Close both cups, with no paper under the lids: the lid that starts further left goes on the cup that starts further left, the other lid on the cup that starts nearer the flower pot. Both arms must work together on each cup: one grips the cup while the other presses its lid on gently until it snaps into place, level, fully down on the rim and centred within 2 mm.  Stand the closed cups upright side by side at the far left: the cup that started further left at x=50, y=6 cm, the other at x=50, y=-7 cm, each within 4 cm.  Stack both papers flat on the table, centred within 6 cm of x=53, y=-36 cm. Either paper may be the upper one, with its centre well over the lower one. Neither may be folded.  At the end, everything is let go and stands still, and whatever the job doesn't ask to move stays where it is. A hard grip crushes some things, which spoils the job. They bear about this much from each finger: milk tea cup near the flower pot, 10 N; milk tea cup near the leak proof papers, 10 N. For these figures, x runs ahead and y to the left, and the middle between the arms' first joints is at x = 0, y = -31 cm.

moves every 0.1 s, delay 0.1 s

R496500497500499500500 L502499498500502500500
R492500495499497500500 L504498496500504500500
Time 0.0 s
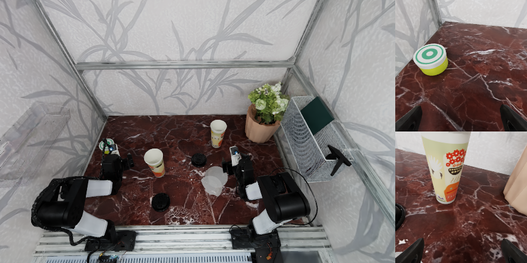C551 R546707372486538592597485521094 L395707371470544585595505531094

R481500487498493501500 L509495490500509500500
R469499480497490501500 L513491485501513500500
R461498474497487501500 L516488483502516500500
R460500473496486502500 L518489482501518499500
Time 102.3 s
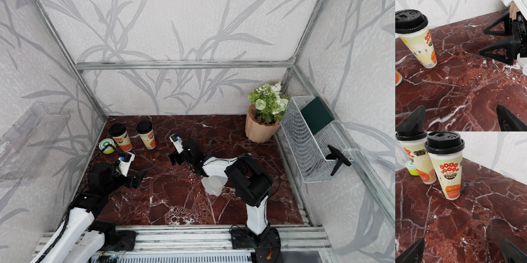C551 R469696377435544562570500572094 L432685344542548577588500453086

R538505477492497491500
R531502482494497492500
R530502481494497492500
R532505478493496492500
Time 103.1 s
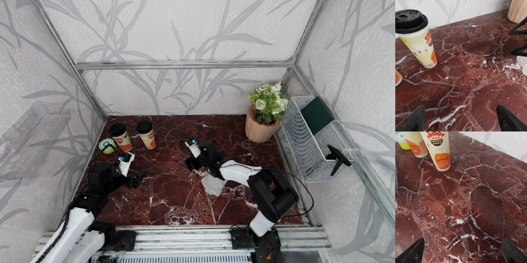C551 R491700369443559557570500571094 L432685344542548577588500453086

R539511472490496491500
R531508477492496492500
R530508476492496492500
R533509474491495491500
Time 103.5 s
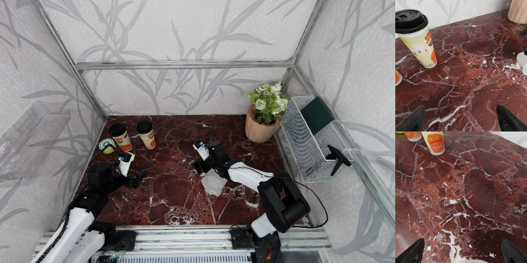C551 R502702364447566553570499571094 L432685344542548577588500453086

R539511471490495491500
R532508476492496493500
R530509474491495493500
R532511471490495492500
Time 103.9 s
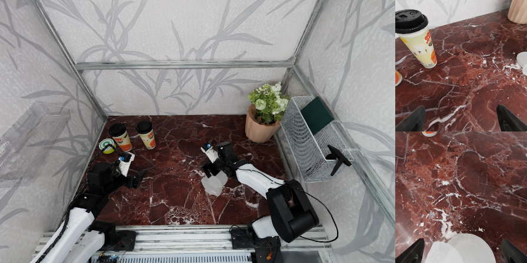C551 R513704360452573549571499571094 L432685344542548577588500453086

R535511470489495492500
R530509473491495493500
R524508474491495494500
R519508474491494495500
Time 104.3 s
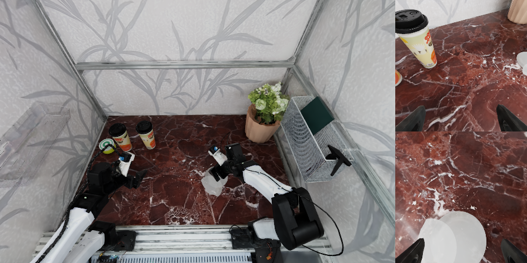C551 R524706356458579545571498571094 L432685344542548577588500453086

R517506476492495496500
R515505478493495496500
R512504480494495497500
R509503481494496498500
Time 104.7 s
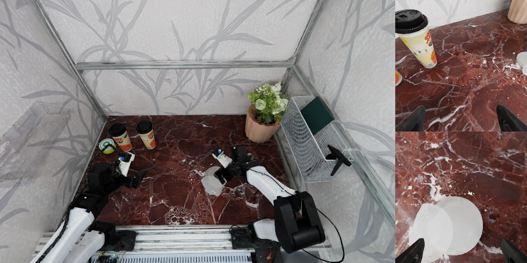C551 R530708353461583541570498572094 L432685344542548577588500453086

R505502483495496499500
R504501484495496499500
R505501485495496499500
R507501485495497499500
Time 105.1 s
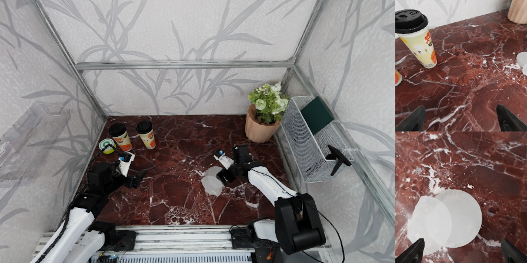C551 R532709351463584539569497572094 L432685344542548577588500453086

R507501485495497500500
R503500486496497500500
R500499487496497501500
R498499487496497501500
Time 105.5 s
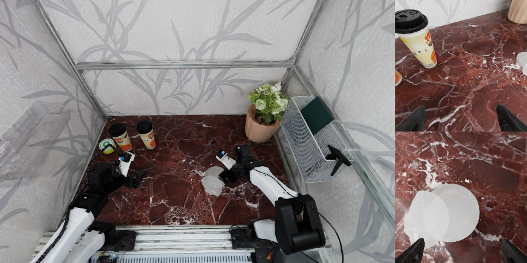C551 R535709350464585538569497572094 L432685344542548577588500453086

R498499487496497501500
R498499488497497501500
R498499488497497501500
R498499490497497501500
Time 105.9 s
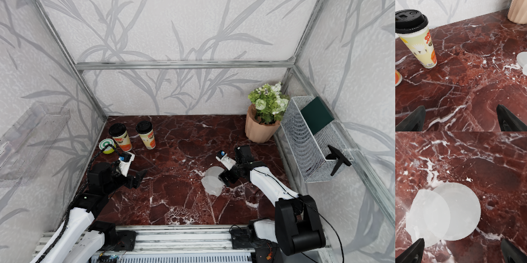C551 R535709349464586537569498573094 L432685344542548577588500453086

R499501493497498501500
R499501496
hold
hold
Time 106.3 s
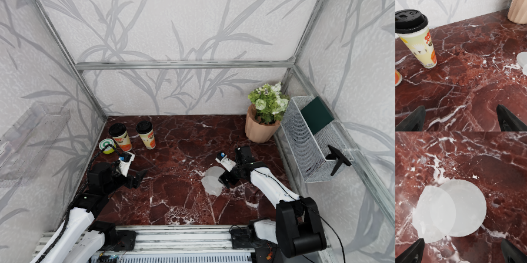C551 R534709347462586533567500574094 L432685344542548577588500453086

R500499502
R500499502
R500499502
R500499502
R500499502
R500499502
R500499502
R500499502
R500502504
R499504506500500499500
R496511511499499498500
R493517516498499496500
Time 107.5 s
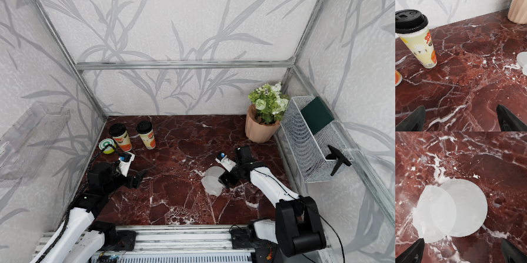C551 R534710347462587532567501574094 L432685344542548577588500453086

R492522521498499495500
R490522522499498494500
R493518520500499495500
R495516518501500496500
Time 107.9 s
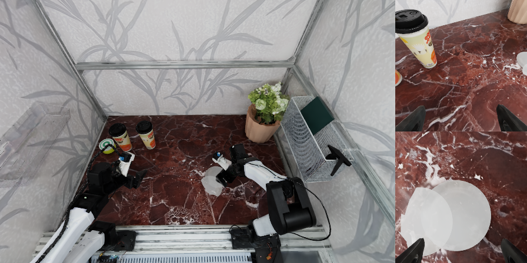C551 R532718351465590526565503576094 L432685344542548577588500453086

R496514515501500497500
R496513512501500497500
R497509509501500497500
R498508506
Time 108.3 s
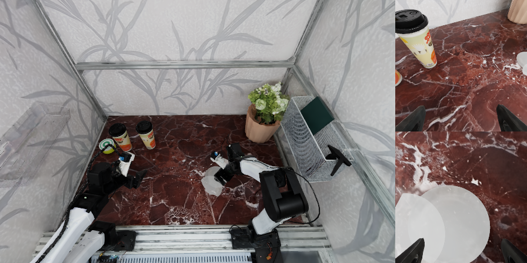C551 R531722354467591525565502576094 L432685344542548577588499453086

R499508505
R499511504
R499510502
R499512500
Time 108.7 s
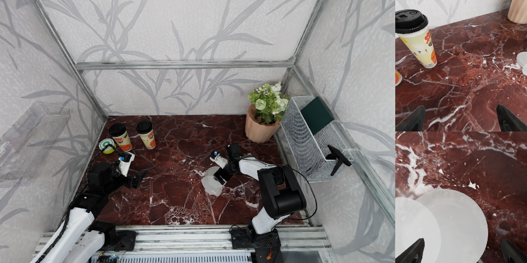C551 R530723356467590527565501576094 L432685344542548577588499453086

R500513498
R500513497
R501512495
R501509495
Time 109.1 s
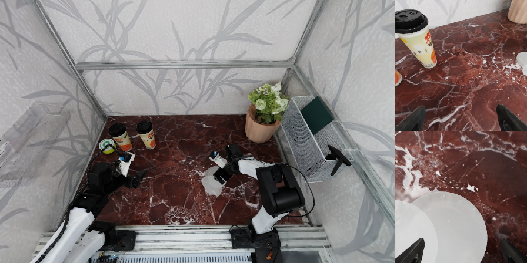C551 R530725357467590528564500576094 L432685344542548577588499452086

R501508495
R501509494498501498500
R501509494498501498500
R501508495
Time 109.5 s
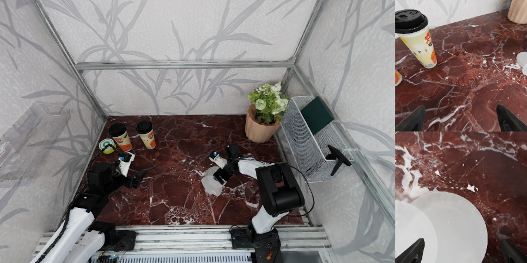C551 R530725357467590528565500576094 L432685344542548577588499452086

R501505497
R501503498
R501502498
R501502498
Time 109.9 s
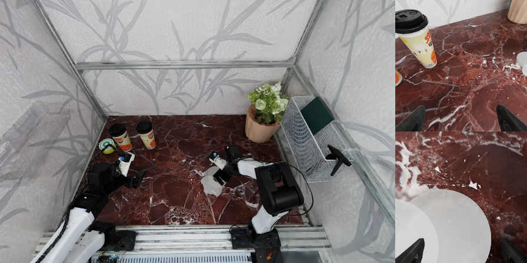C551 R530726356468591527565500576094 L432685344542548577588499452086

R501502499
R501502499
R501502499
R500501499
R500501498
R500501498
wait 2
R500501498499500500492
R500501499499500500492
R501501499500500500484
R502501501500500499484
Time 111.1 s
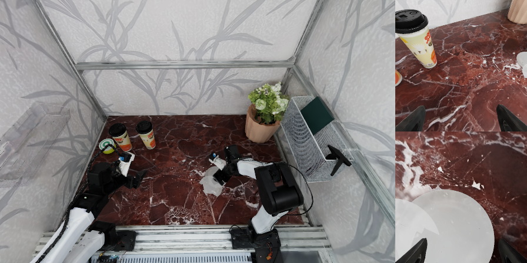C551 R529727356467591527565501576085 L432685344542548577588499452086

R503501501500500499484
R503502497499500499484
R503502496498500499484
R501502495497500500484
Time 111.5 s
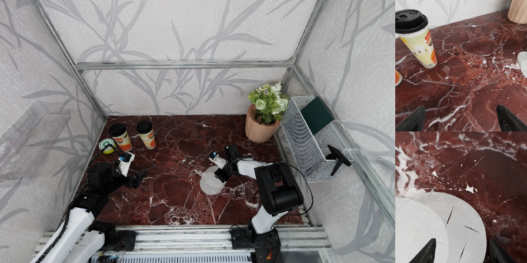C551 R530726358468590530566498575062 L432685344542548577588499452086

R500502493497499500484
R500503493497499500484
R499502493497499500484
R499502493497499500484
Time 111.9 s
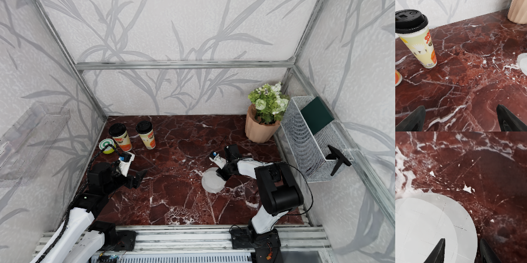C551 R530726358469590530566497575040 L432685344542548577588499452086

R499502494497499500484
R500502494497499500484
R499502494498499500484
R499502495498499501487
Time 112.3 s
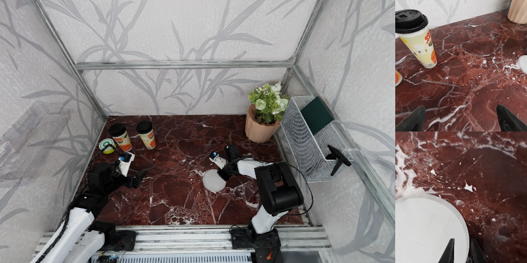C551 R530726358469590529566498575017 L432685344542548577588499452086

R499502496498500501490
R499501497499500501493
R500501499500500500495
R500500500500500500495
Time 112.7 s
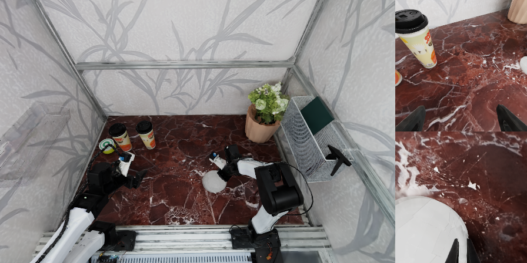C551 R530727356468591528565500576009 L432685344542548577588499452086

R500497500
R500493501
R499482501
R499472501
R494463502
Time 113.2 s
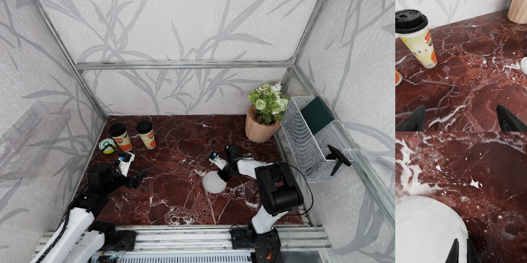C551 R530726355469592524565502576009 L432685344542548577588499452086

R489455510506501501492
R486454521511501502492
R487456529514503503492
R492465531514504503492
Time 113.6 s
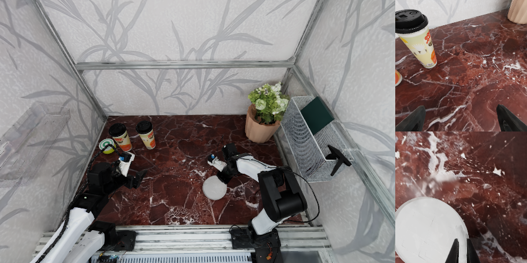C551 R529722348470594514563508577009 L432685344542548577588499452086

R494470531514504503492
R495472532515503503492
R494471534516503503492
R494471536517503503492
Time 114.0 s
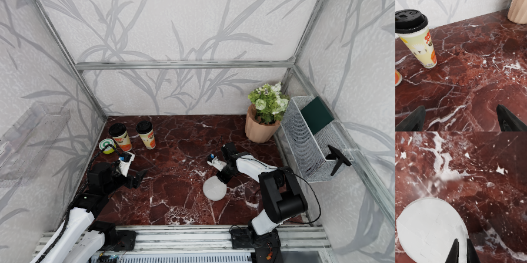C551 R528721346471595512563510577009 L432685344542548577588499452086

R493471536518503503492
R494474533516503503492
R495482526513502503492
R497491517508501502492
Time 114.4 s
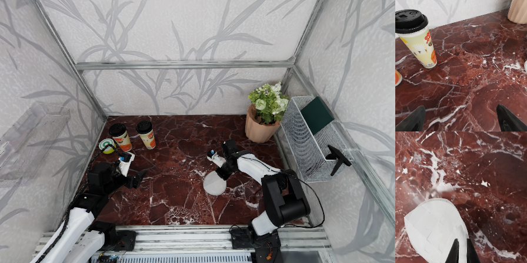C551 R527715352470593521565504576009 L432685344542548577588499452086

R498497510505500501492
R499499505
R500500503
hold
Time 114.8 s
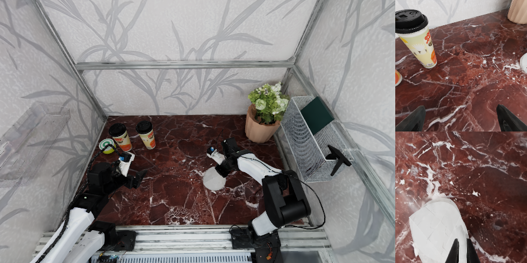C551 R527713356469591527565500576009 L432685344542548577588499452086

hold
R501502498
R501502498
R501502498
R501502498
R501502498
R500502498
R500502498
R498501503
R497501508499501500492
R491500522499502500492
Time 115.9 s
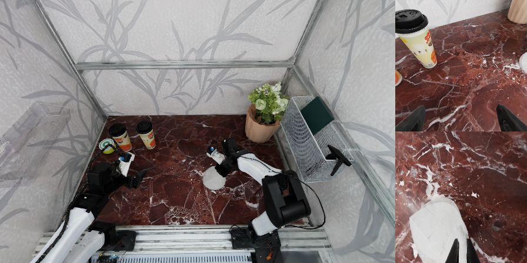C551 R526713356469591527565500576009 L432685344542548577588499452086

R486499535499503500492
R487499531
R486500530499503500492
R485501530498503499492
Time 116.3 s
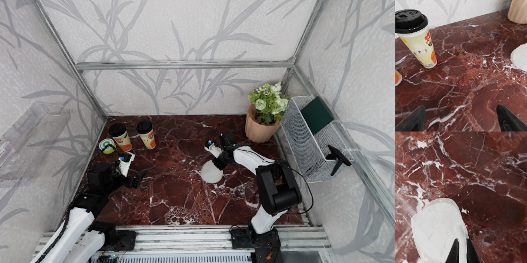C551 R523712365469591529566499575009 L432685344542548577588499452086

R482501539498504499492
R486502528498503499492
R488502526498504499492
R487503526497504499492
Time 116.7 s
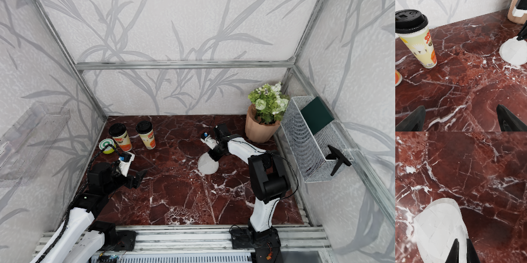C551 R519711377469590530568499573009 L432685344542548577588499452086

R484503533497504499492
R482505537497504499492
R483506535496504499492
R486506528496504498492
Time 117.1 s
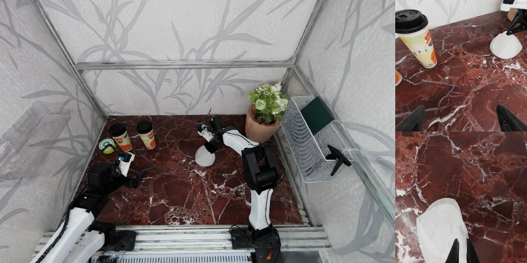C551 R514710389469590532570499571009 L432685344542548577588499452086

R486508528495504498492
R486509529495504498492
R488510523495504498492
R490513521495504498492
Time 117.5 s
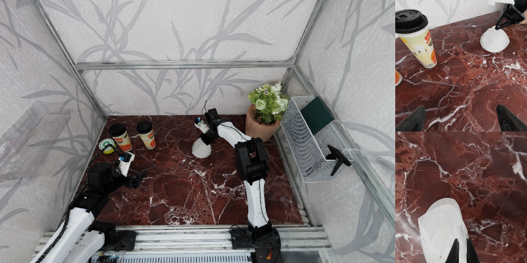C551 R509710402470589534572498569009 L432685344542548577588499452086

R490514521494504498492
R488515527495503498492
R489518527496503498492
R494524518494503498492
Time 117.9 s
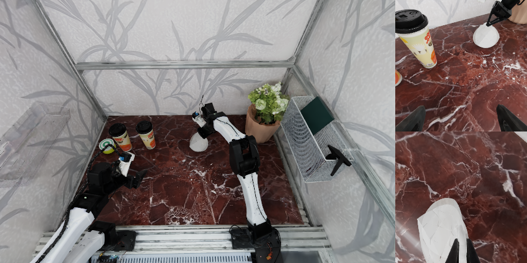C551 R506710412470589535574498567009 L432685344542548577588499452086

R498527513494503498492
R503532508494502498492
R508536505495502498492
R510535503495502498492
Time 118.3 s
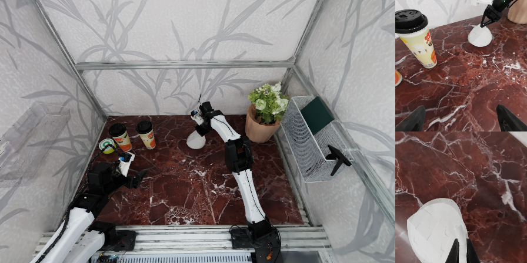C551 R504715418471590534575499567009 L432685344542548577588499452086

R510531504497501498492
R507525504498501499518
R504519503498500499518
R501516501498500499515
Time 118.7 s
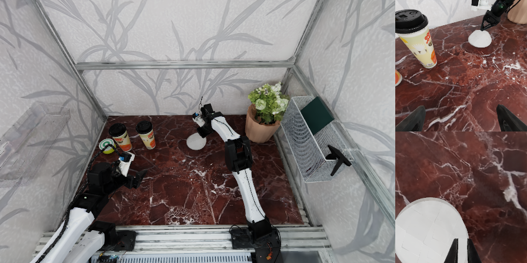C551 R506720419472591532576500565018 L432685344542548577588499452086

R501516500
R500514500
R500512500
R500506501499500499505
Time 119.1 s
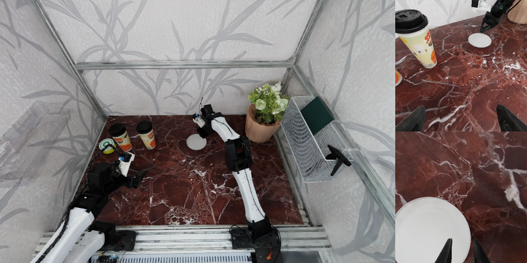C551 R506722419473591531576500565025 L432685344542548577588499452086

R500497501500500500505
R500481501501500500512
R501469498501500500510
R502465493502500501513
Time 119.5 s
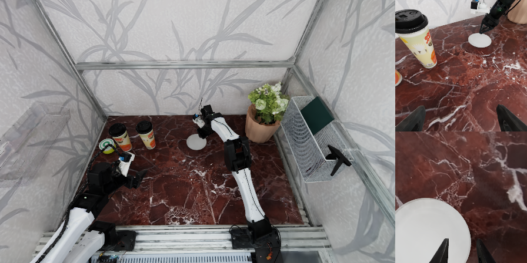C551 R506722419473591531576500565036 L432685344542548577588499452086

R503465487502500502508
R504465481503500503510
R502456484508500506506
R501453487512500508507
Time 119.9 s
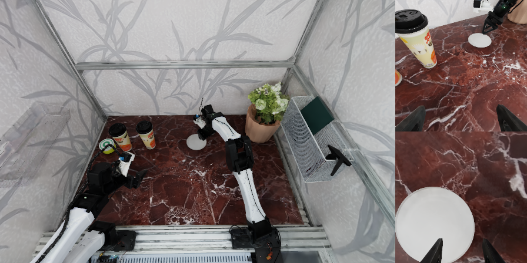C551 R508720414474592528576502565050 L432685344542548577588499452086

R499454489514500510505
R498458491514500510506
R498462493513500509500
R497466497511500508500
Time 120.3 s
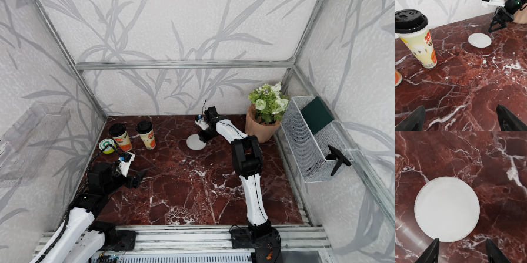C551 R509713407469589534575501566057 L432685344542548577588499452086

R497469499510501507500
R497473502508501506500
R498476502506501505500
R498477502505501505500
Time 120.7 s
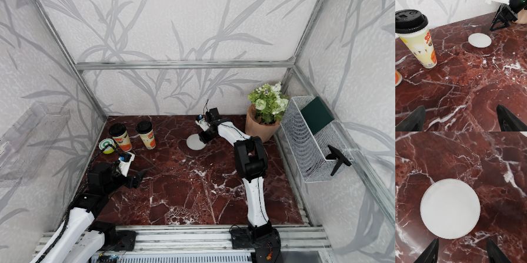C551 R509711406466586538575500566058 L432685344542548577588499452086

R498478501504501504500
R499478500504501504500
R499478500504501504500
R499480500504501503500
